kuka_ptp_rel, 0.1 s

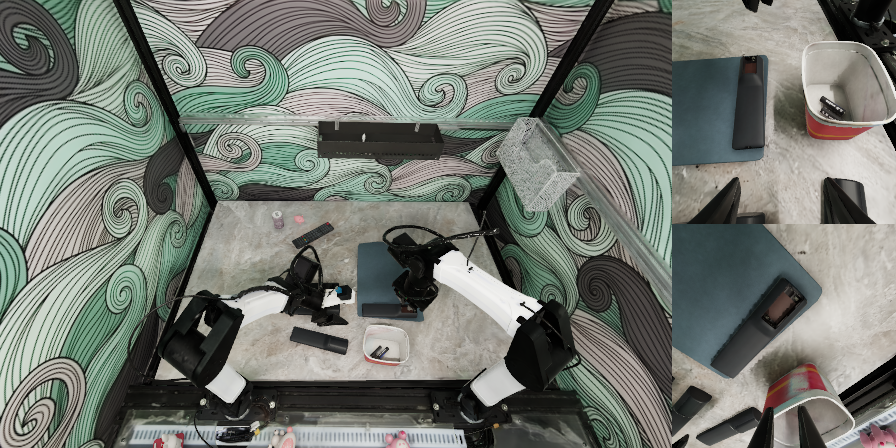R joints 33 92 76 -74 -1 79, 231 -149 138, -2 1 -100, -73 -69 1, 18. L joints -30 91 44 -12 47 51, 224 27 92, -7 -82 -57, -99 10 -2, 57. Camera -119 64 901, 64 -1 -77, 1 -100 2

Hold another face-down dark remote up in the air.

R: GRIP(18.1)
L: PTP_REL {A1 0.97, A2 -0.83, A3 -1.20, A4 -0.78, A5 0.94, A6 1.58}
L: GRIP(56.7)
